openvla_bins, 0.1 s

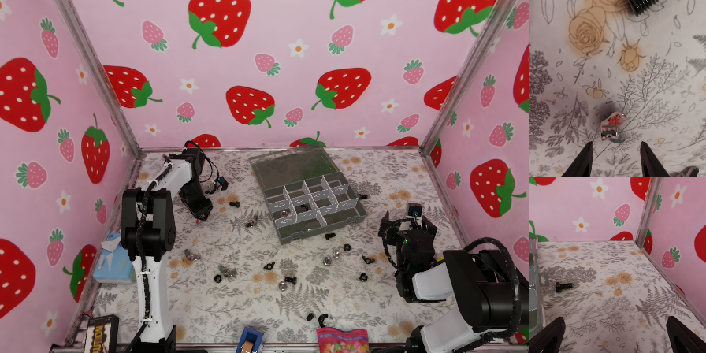R 413 122 907, 29 -58 76, 95 12 -28, 96. L -213 122 1021, 3 64 77, 62 59 -52, 45. Camera 900, -2 -64 -77

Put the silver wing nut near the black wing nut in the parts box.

128 128 128 128 128 128 255 128 129 128 128 128 128 121
